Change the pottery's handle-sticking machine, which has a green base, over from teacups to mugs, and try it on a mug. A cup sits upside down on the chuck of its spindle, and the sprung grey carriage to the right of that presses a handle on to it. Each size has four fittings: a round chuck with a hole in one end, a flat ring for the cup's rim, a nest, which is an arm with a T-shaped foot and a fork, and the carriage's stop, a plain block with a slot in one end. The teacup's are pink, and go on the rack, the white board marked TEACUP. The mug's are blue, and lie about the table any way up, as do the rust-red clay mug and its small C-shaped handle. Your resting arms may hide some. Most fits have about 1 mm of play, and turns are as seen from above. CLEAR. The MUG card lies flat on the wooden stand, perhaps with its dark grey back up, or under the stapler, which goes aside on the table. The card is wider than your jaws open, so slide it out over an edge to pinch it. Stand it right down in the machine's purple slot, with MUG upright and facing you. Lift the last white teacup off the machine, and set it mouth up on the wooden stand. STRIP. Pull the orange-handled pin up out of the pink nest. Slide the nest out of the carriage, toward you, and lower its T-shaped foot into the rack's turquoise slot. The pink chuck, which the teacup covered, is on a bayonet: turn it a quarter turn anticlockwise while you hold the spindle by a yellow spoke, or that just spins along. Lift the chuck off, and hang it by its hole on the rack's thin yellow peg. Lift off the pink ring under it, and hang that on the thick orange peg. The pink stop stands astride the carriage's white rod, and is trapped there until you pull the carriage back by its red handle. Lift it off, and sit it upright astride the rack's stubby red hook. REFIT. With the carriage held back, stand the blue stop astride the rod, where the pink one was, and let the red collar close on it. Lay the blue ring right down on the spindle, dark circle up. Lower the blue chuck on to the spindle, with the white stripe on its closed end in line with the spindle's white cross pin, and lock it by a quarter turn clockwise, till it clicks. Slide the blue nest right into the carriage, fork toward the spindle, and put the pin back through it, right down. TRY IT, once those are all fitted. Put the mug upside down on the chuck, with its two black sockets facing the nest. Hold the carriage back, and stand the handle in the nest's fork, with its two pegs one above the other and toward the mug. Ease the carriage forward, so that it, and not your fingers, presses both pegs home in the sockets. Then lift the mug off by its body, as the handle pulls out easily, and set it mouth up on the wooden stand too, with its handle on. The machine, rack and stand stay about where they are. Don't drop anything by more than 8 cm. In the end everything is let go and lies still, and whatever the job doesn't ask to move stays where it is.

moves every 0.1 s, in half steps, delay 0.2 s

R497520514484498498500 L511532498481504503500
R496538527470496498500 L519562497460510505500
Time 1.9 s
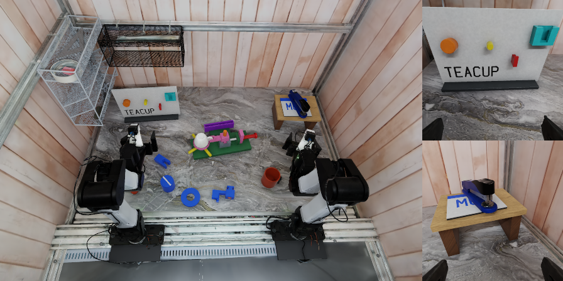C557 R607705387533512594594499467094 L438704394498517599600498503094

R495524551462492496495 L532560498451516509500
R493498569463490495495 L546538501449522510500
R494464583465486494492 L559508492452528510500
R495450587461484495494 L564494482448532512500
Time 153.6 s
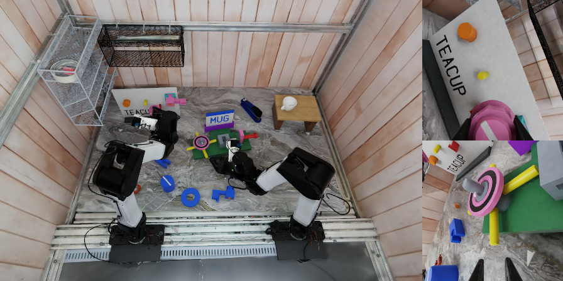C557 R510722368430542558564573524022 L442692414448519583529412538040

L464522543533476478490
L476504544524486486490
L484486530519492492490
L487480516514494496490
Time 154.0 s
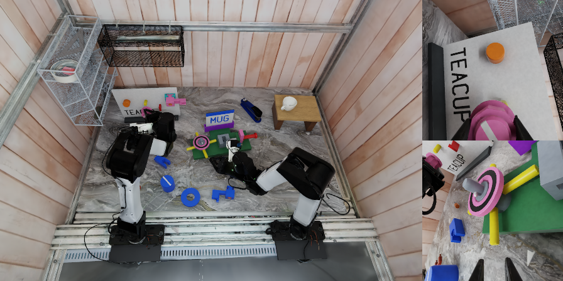C557 R510722368430542558564573524022 L433702418435514575510404527040

L488484508509496496490
L489486505508496497490
L489488505506496498490
L489490505506496498490
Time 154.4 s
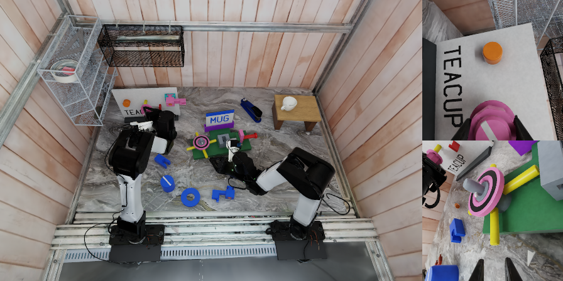C557 R510722368430542558564573524022 L432701420434511574508403522040

L491492504
L495496503
hold
hold
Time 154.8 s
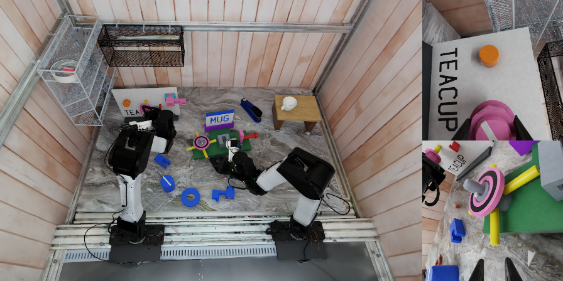C557 R510722368430542558564573524022 L431700421433510573507402519040

hold
hold
L501500504497498499490
L498498508494496499490
L499500513494496499490
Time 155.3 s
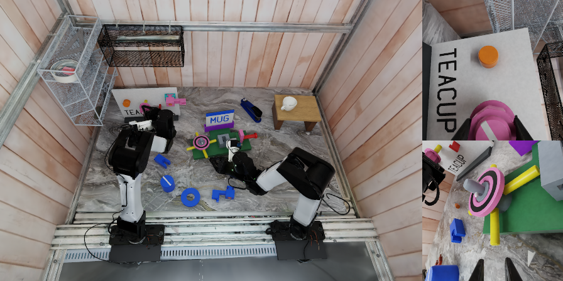C557 R510722368430542558564573524022 L431700421432510573506402519040

L497508514493498500490
L497514507492498503490
L497516502492500503490
L497512499492500503490
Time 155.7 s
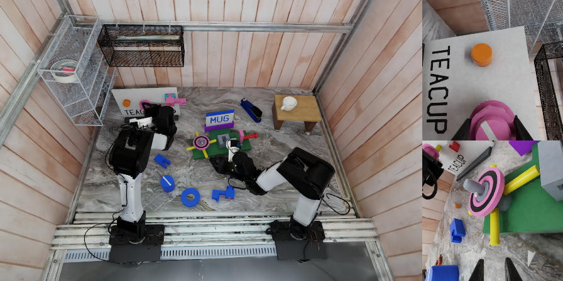C557 R510722368430542558564573524022 L431698423431510572505402518040

L499508498494500502490
L499506498494500502490
L499506498
L499504498
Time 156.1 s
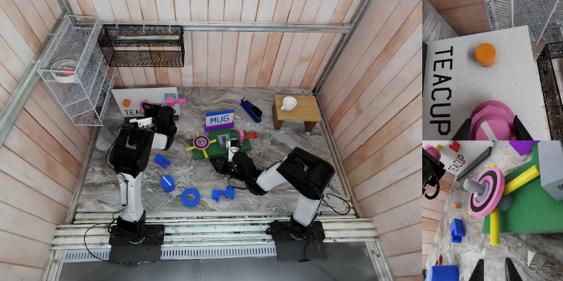C557 R510722368430542558564573524022 L431699423431510572505402519040

hold
hold
hold
hold
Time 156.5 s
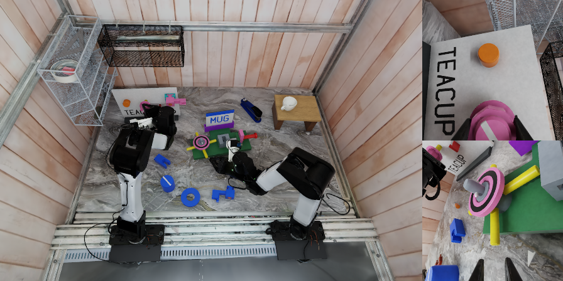C557 R510722368430542558564573524022 L431700423431512572506403522040

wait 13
L499498503
L499496506
L500496507
L502498511
L503502508
L502506506
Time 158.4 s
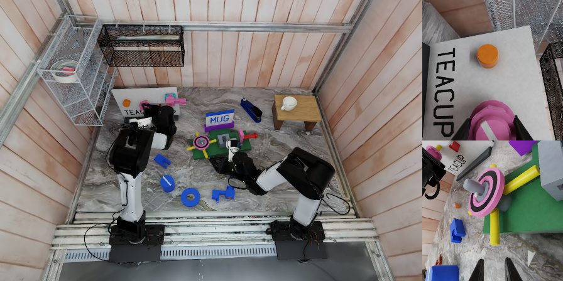C557 R510722368430542558564573524022 L430699424431511571506402521040

L502510503
L502510503
L502510503
L502510503
L502510503
L501512502
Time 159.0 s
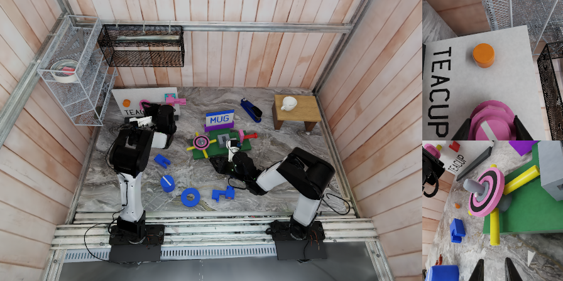C557 R510722368430542558564573524022 L430698424431511571505402520040

L501512502
L501512502
L501510502
L500508500
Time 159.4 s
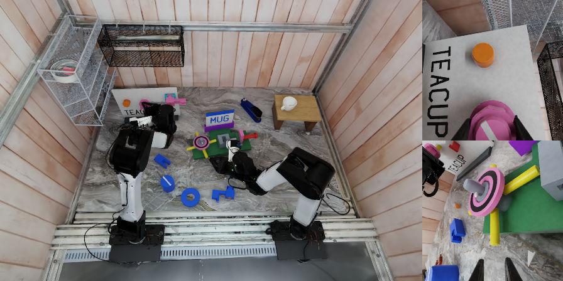C557 R510722368430542558564573524022 L430698424431511571505402520040

hold
hold
hold
L497502502
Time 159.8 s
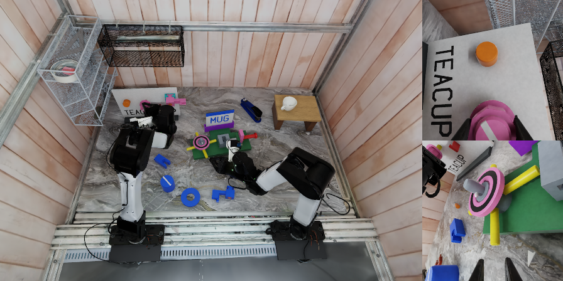C557 R510722368430542558564573524022 L431700425431512572506402521040

L495504503
L497506509
L499502513
L502500518
L502502518
L502502513
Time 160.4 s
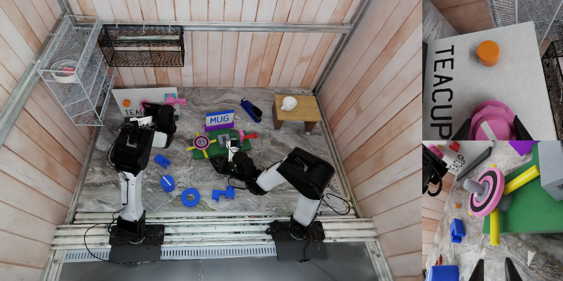C557 R510722368430542558564573524022 L430700426431512572506402521040

L502502513
L500502514
L499502517
L502502513
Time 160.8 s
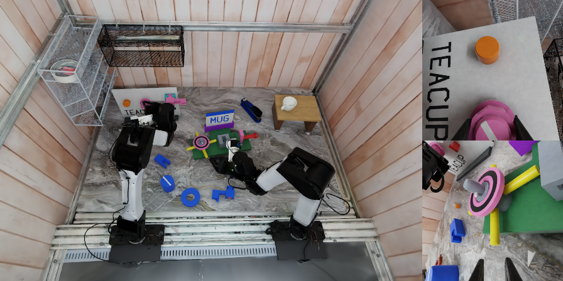C557 R510722368430542558564573524022 L430701429431512571505402521040

L502500506
hold
hold
hold
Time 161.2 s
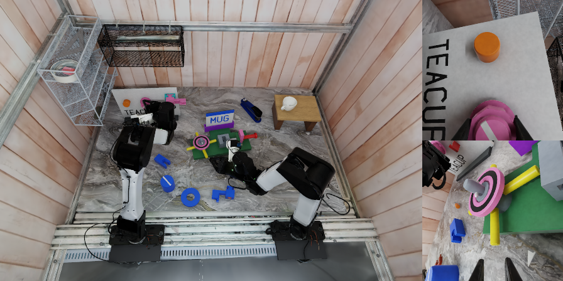C557 R510722368430542558564573524022 L430701430431512571506402521040

L503498501500502500515
L501498502500502500515
L503500501500502500514
L500500500
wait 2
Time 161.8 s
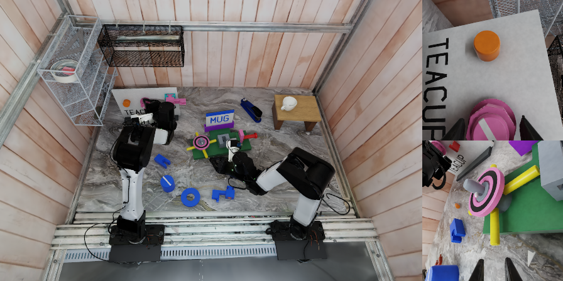C557 R510722368430542558564573524022 L430701430432512572506403521053

R513514494486504490500 L510498479500496500500
R524526489473508482500 L522496457500490500500
R535514491462514479500 L546506436487496506500
R539484501460518483500 L571508422474506512500
R550458515455526486506 L575484432458520523506
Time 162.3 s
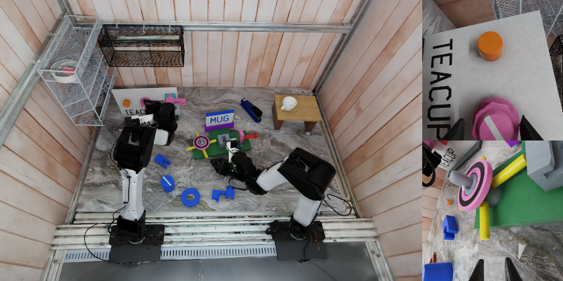C557 R512725367433549555568571518022 L432703428431513571507403524053

R564450520450532485506 L564464448445528533506
R585458521438540486508 L552444470433538544511
R601466515430546484500 L551442483423548551508
R619474513421556485506 L561458487415560556510
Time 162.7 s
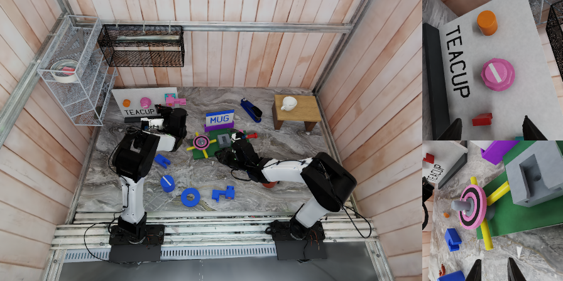C557 R518713374443562554570571493029 L446699421439521577523412542062

R627474507416562488500 L569472485411568558507
R631480510416568493506 L577496471408574560509
R632490511416572496500 L577510464408578560506
R625524523418572499500 L575520451410582559509
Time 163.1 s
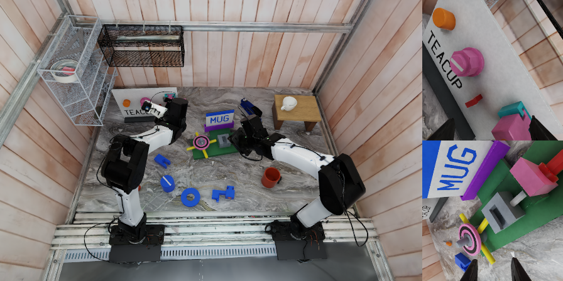C557 R532704383458576549564563456035 L454691423453535581552437557073

R615546530422572501500 L573522440413586557506
R592570528433560501500 L573522428418590554509
R569580524443550501500 L573520421422594549506
R541576504457532500500 L572522412426598544509
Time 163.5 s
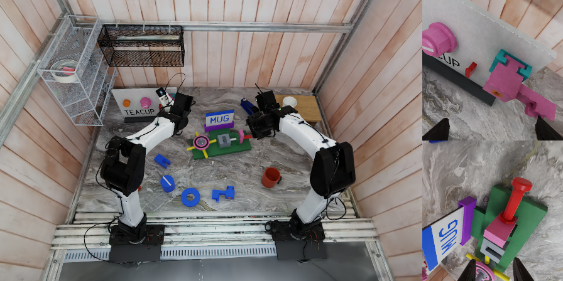C557 R551703396472589536538544419038 L467694420472559576586479547084

R522564493466522499500 L570524406425600539506
R508534483478510500500 L570534399428602536500
R503510483486506500500 L571542396429606530500
R502498484490504499500 L572558395432606523500
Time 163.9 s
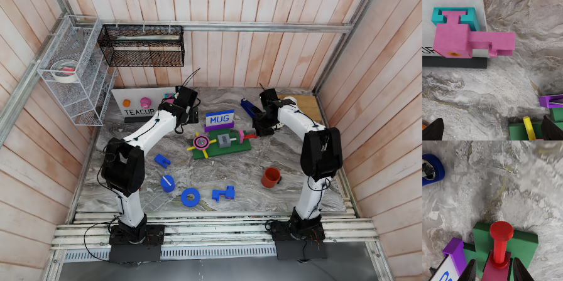C557 R558717401477595522522527406038 L482696409494581559600509499093

R501498483492502498500 L572562398434604520500
R502500482492502498500 L569568416443592511500
R504500481489502498500 L568570432451582506500
R503500483492502498500 L548570449462560504500
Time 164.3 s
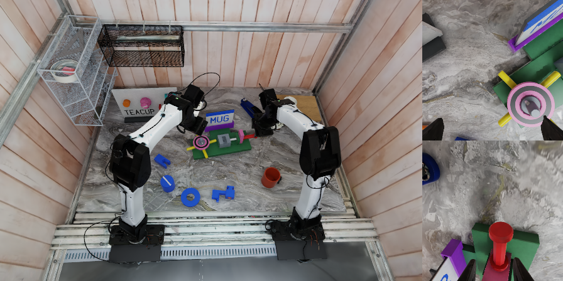C557 R558716401477595522521526406038 L492703398507593535588511454093

R502500489494500499500 L534566461468542502500
R502502492 L519540471479524502500
R501502494 L513518480488514500500
L508502483493508500500
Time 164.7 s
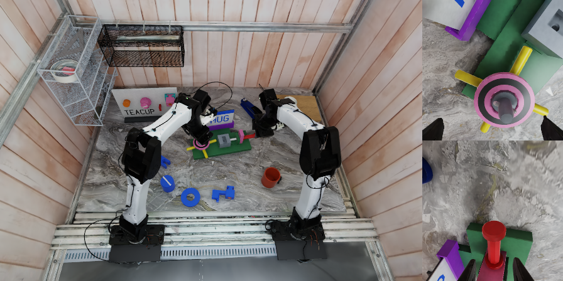C557 R558716400478596518521523405038 L499715391512598513569501428093

L507498486494504499500
L506498487
L506500487
L504500488
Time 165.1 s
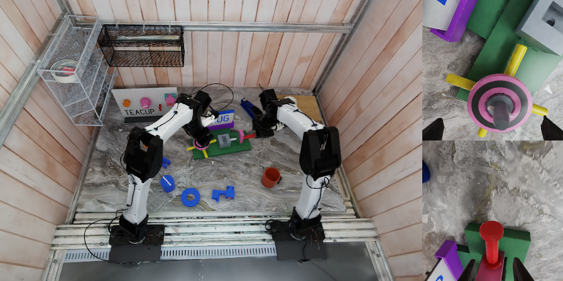C557 R558716399478596518521523405038 L500715391513598512567500426093

L502502492
L499502496
hold
hold
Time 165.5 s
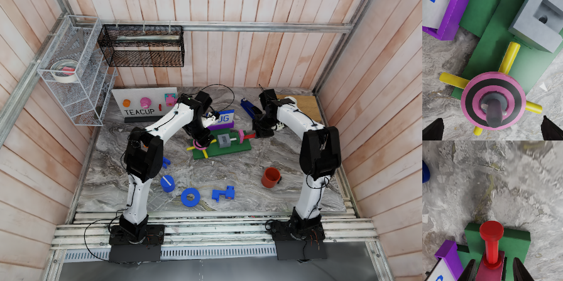C557 R558716399478596518521523405038 L501715389513599510567499425093

hold
hold
hold
hold
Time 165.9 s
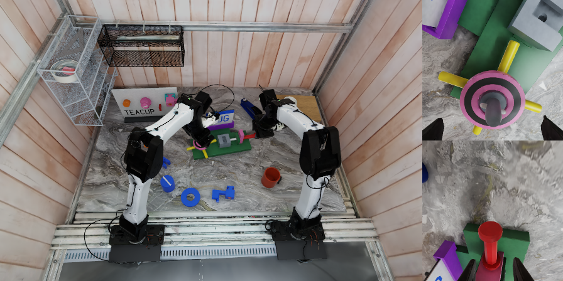C557 R559717399478596517521522405038 L500715389513599510567499425093

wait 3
L502514503
L505526504501500502500
L505526504
L504530502
L502532499
L502532499
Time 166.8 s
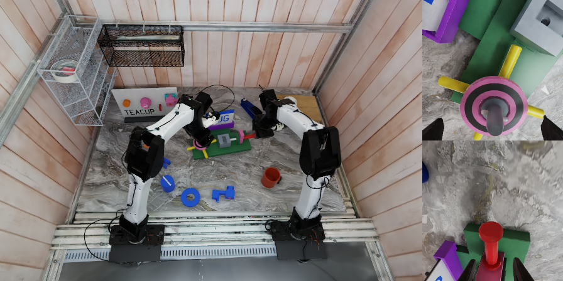C557 R558717399478596518521522405038 L501717390513599510567499425093

L502532499
L502530499
L501526497
L499526496
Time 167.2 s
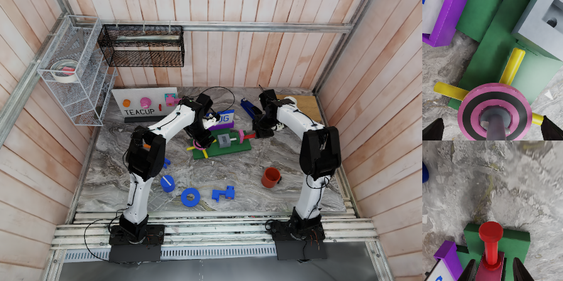C557 R558717399478596518521522405038 L502720391513599510567499425093

L499526496
L498522494
L498518494
L498514494
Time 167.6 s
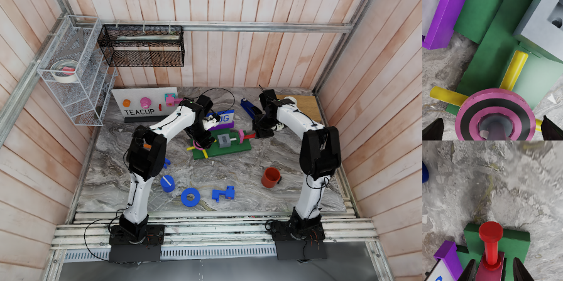C557 R558717399478596518521522405038 L502721391514599511566499425093

L498514494
L498514494
L497512495
L496506498
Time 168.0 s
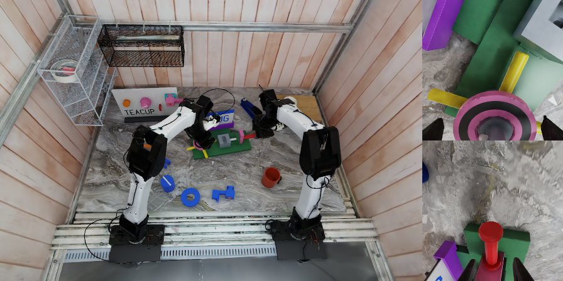C557 R558717399478596518521522405038 L502723390513599510566499425093

hold
hold
hold
hold
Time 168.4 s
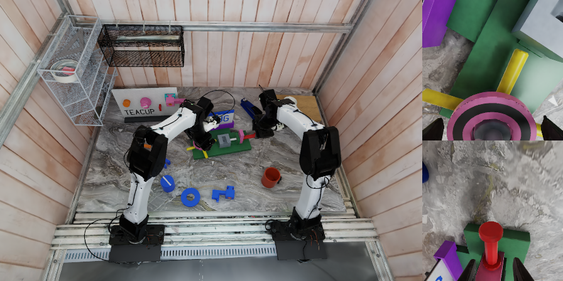C557 R558717399478596518521522405038 L502724390513599510567499425093

L500500500500500500493
L500500500500500500493
L500500500500500500486
L500500500500500500486
L500500500500500500486
L500500500500500500486
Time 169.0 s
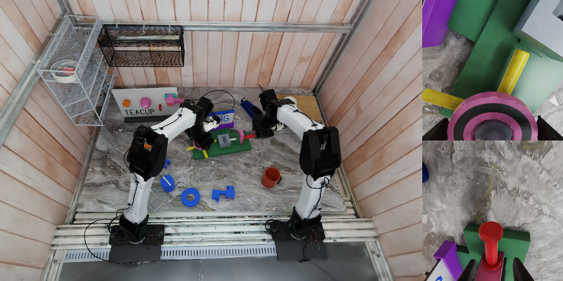C557 R558717399478596518521522405038 L502724390513599510567499425079

L500500500500500500486
L500500500500500500486
L498500501500500500493
L498500501500500500493
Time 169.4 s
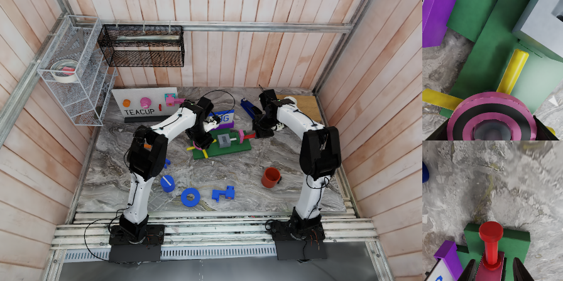C557 R558717399478596518521523405038 L502724390513599510567499425074

L500500500500500500493
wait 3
L496486493497500502490
L490472485493500504490
L490454485493500504490
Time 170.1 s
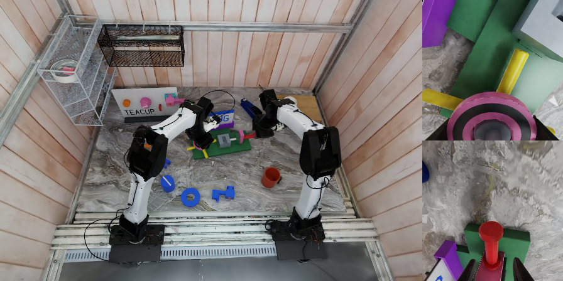C557 R558717399478596518521523405038 L502724390513599510567499425074

L492438488493500504490
L497430495498500501490
L503426505503498498490
L509418518514494488490
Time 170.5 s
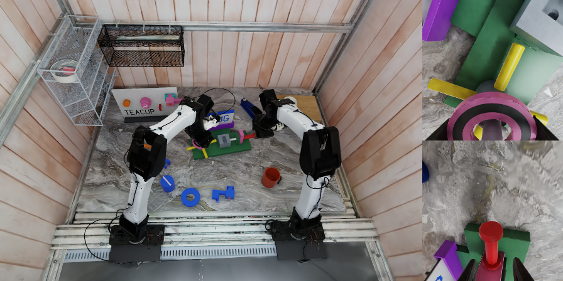C557 R558717399478596518521523405038 L501717389511599509567499426074

L514404529526488481490
L500406536540480469490
L488398544552474456490
L442406557564464448490
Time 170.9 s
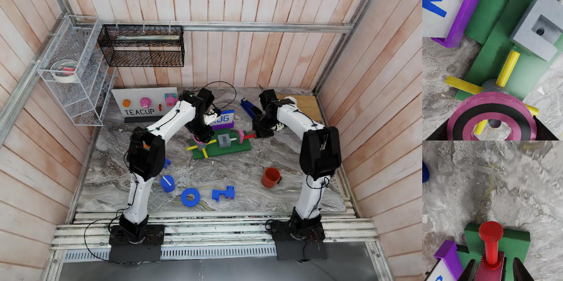C557 R558717399478596518521523405038 L503712392514598513569500427074

L411412580573456440490
L384422600579452441490
L374418611585452444490
L373404612593456448490
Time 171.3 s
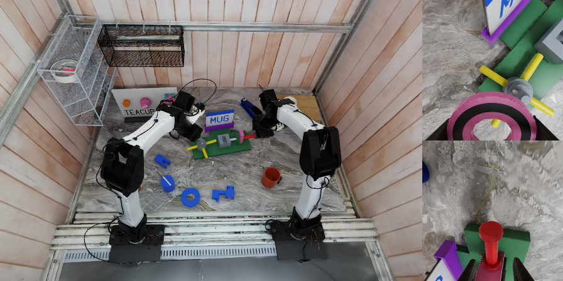C557 R558717399478596518521523405038 L488707395525589538582501443074

L370392607599460454490
L364374595603464463490
L359358583608468472490
L355350564609468483490
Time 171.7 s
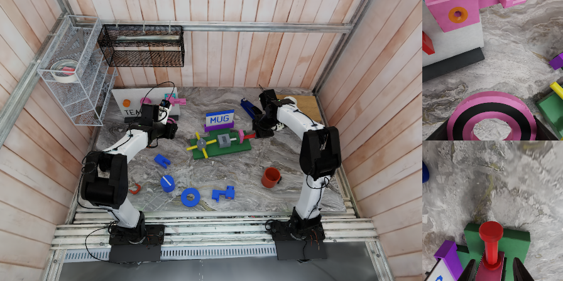C557 R558717399478596518521523405038 L462707406523568569595498470074

L353346546609470491490
L363366535602470498490
L370396528590472503490
L403450530569480503490
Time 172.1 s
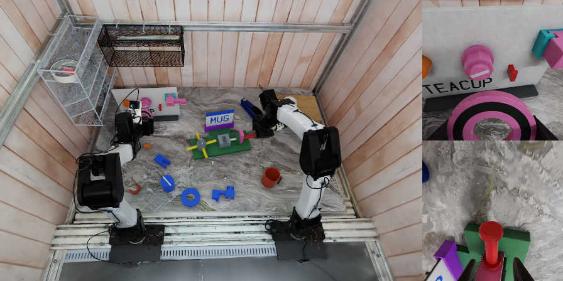C557 R558717399478596518521523405038 L435699413508535593600497493074

L428482536553484504490
L459486546541492504490
L472480556534496504490
L477450563533498507490
